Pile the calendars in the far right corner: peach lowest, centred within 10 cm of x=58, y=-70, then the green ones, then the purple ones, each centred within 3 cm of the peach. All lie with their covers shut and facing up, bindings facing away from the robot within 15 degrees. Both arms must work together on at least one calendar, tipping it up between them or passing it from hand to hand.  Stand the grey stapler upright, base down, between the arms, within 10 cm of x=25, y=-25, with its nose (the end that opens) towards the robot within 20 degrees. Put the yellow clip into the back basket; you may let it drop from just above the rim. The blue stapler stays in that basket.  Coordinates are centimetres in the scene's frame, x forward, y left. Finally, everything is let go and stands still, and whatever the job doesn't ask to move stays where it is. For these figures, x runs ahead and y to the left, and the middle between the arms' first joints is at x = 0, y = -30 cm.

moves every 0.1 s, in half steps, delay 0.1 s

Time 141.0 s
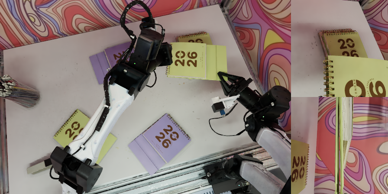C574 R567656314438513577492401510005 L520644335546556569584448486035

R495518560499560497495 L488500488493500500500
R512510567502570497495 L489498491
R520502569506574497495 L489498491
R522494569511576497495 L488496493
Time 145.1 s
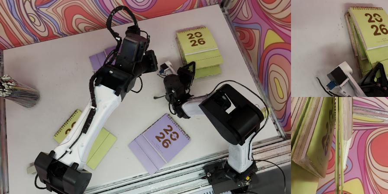C574 R554682337554512583493402518005 L505652329539569561588453496013

R502496501508502507495 L421500445482502510488
R502494501506500506495 L424510444481502512500
R502488501506500506515 L421510445481500512500
R502484501506500506515 L421506442482500510500
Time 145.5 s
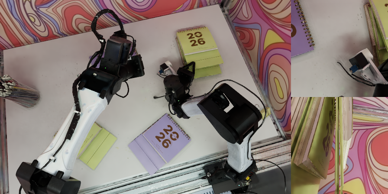C574 R553683337554511583494402517006 L494654323535575556590457502000

R502482501507500504512 L427502443483502509500
R501490498499500506500 L422502443482502510500
R501498498495500509500 L421504442482502510500
R502502497490500508500 L426506440482502510500
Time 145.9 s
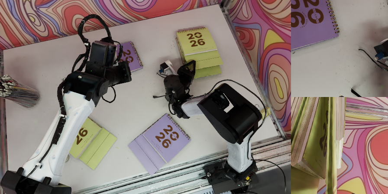C574 R554682337554511583496401516019 L482657317530581550592462507000

R500504496488500512505 L424510437482500510500
R499508495486498512505 L424510437482500510500
R499512495484496511500 L427508439483502509500
R497510477488496509500 L427508439482502508500
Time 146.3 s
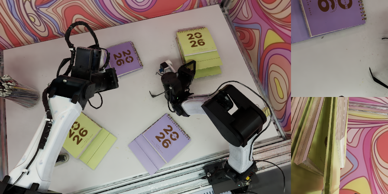C574 R554683337555516582500402520023 L470661311524586544594468512000

R494506462490496506500 L424510437481502509500
R492500454494496503500 L431510436481502509500
R496500444495498501506 L430510433481500509500
R502500441496500500506 L427510431481500509500
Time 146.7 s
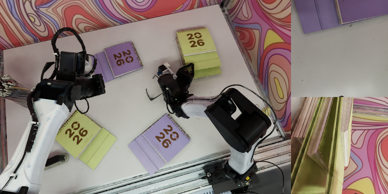C574 R551683333553520582503403522025 L459664305520591538595473516000

R507498444 L430510433482500508500
R513498459 L426510433482500510500
R516498472 L426512433481500509500
R520502482 L430510433482502510500
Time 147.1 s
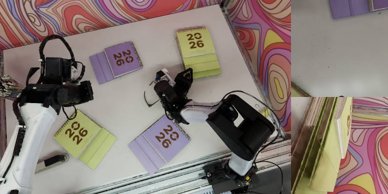C574 R549683327552521583503403522029 L448667299516594531595477519000

R519504483495502497500 L428512432481502509500
R518504485495502497500 L425512430480502511500
R515504486495502497500 L430510433480500511500
R513502489 L428512430480500511500
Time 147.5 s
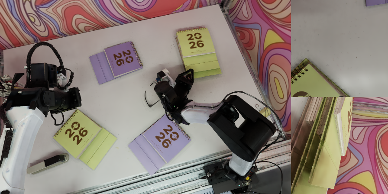C574 R550683326553521582503403523029 L436671292512596525596482523000

R509502493 L429512428480500511500
R505502496 L433510428480500511500
L430510429480500511500
L432512430480502511500
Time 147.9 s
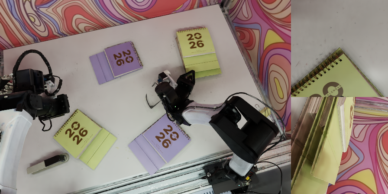C574 R551683325553522582502403524029 L425675286507598518596489526000

L437510430481502509500
L457504442484502507500
L468502449485504505500
L474500453485504505500
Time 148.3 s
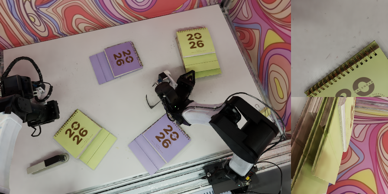C574 R551683325553522582502403524029 L415678281503599513596494528000

L473502452486502504500
L474502453486500504500
L480504456485500503500
L483500458487500502500
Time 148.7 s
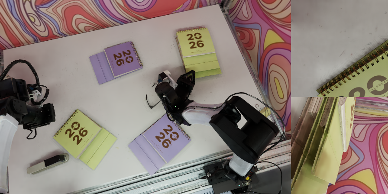C574 R551683325553522582502403524029 L411679278500599510596497528000

L486500461487500502500
L487502460486500501500
L487502460487500502500
L490504462486502501500
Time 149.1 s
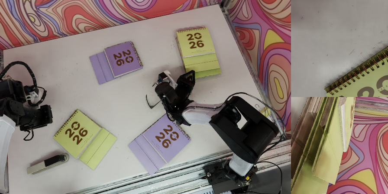C574 R551683325553522582502403524029 L408680276499600509596499528000

L495502465487502499500
L499500469489502498500
L501500470489500498500
L501500470489500498500
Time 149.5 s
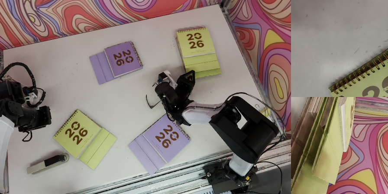C574 R551683325553522582502403524029 L407680276498600508596500528000

L502500469489500498500
L503498472489500498500
L503498479492500498500
L502494489
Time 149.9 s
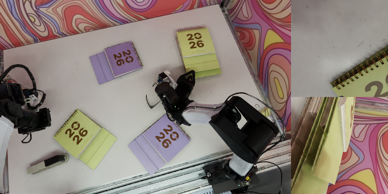C574 R551683325553522582502403524029 L407681273499600504596500528000

L500494496
L500494500
L500494504
L500494504
